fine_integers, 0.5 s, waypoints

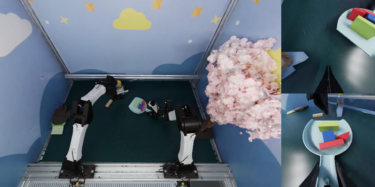R 405 -130 19, 36 82 -45, 89 -45 -11, 32. L 514 89 47, 15 -52 -84, -95 -30 1, 0. Camera -87 -57 894, 61 -1 -79, 0 -100 1
40545,-13018,1882,-19493,-11053,-11139,3203,51403,8905,4703,22038,-16039,6345,0

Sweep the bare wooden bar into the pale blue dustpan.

42105,-5808,5399,-18096,-11610,-12657,0,50154,15738,6527,21587,-16118,6556,0
